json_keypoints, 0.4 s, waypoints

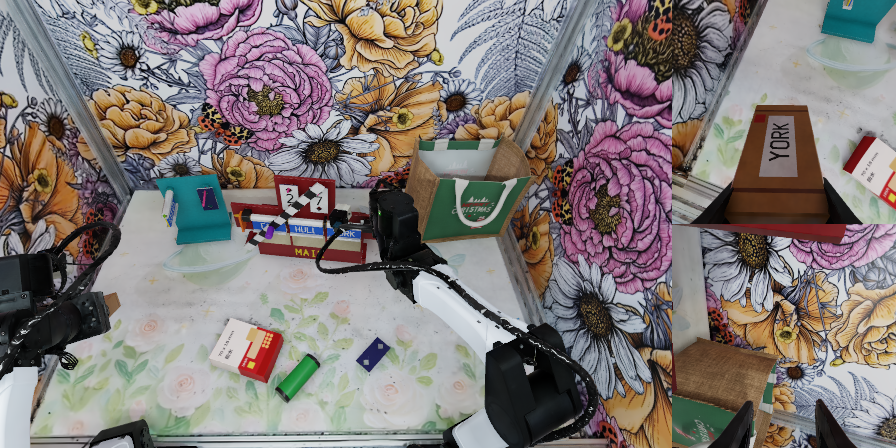R 462 -166 288, 98 3 -17, 17 12 98, 42. L 186 366 264, 54 20 -82, 35 -94 0, 55. Camera -135 -58 885, 65 -1 -76, -1 -100 1
{"right": {"points": [344.2, -170.1, 309.1, 457.1, -170.3, 257.8, 467.6, -162.7, 318.8]}, "left": {"points": [121.2, 342.9, 361.9, 199.1, 330.9, 263.8, 173.0, 401.7, 263.5]}}

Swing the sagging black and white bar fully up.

{"right": {"points": [261.0, -52.7, 254.6, 380.5, -45.4, 222.3, 381.3, -49.2, 284.4]}, "left": {"points": [121.2, 342.9, 361.9, 197.4, 335.5, 263.8, 174.7, 397.2, 263.6]}}
